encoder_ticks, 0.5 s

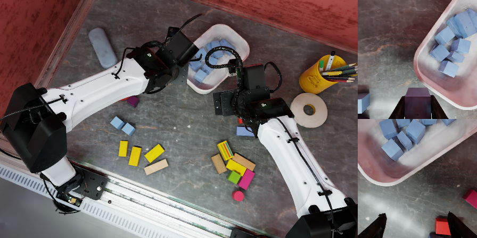R joints 31 110 81 -34 -2 1, 392 -61 96, 36 25 -90, 52 -85 -3, 78. L joints -28 108 81 -38 -12 -38, 412 125 108, 46 -1 -89, 18 -98 10, 29. Camera 125 13 786, 21 7 -97, 35 -94 1
2402,3304,2972,1657,2021,2060,78,1733,3281,2973,1614,1913,1619,29

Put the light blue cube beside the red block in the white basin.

2368,3160,2782,1718,2066,2106,78,1732,3441,3210,1629,2043,1807,19
